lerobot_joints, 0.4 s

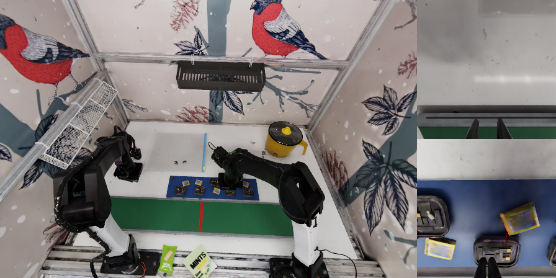R joints 41 117 86 -58 1 41, 292 -58 35, 1 0 -100, -1 -100 0, 1. L joints 12 99 71 -62 1 11, 297 364 78, -1 0 -100, 0 -100 0, 19. Camera -82 29 809, 66 2 -75, 4 -100 1
{"right_j1.pos": 40.7, "right_j2.pos": 117.4, "right_j3.pos": 85.6, "right_j4.pos": -57.9, "right_j5.pos": 1.0, "right_j6.pos": 40.9, "right_grip.pos": 1, "left_j1.pos": 11.8, "left_j2.pos": 98.7, "left_j3.pos": 70.8, "left_j4.pos": -62.2, "left_j5.pos": 0.9, "left_j6.pos": 11.5, "left_grip.pos": 21}

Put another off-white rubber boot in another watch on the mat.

{"right_j1.pos": 40.8, "right_j2.pos": 117.5, "right_j3.pos": 83.8, "right_j4.pos": -56.0, "right_j5.pos": 0.9, "right_j6.pos": 41.0, "right_grip.pos": 0, "left_j1.pos": 11.8, "left_j2.pos": 98.7, "left_j3.pos": 70.8, "left_j4.pos": -62.2, "left_j5.pos": 0.9, "left_j6.pos": 11.5, "left_grip.pos": 21}
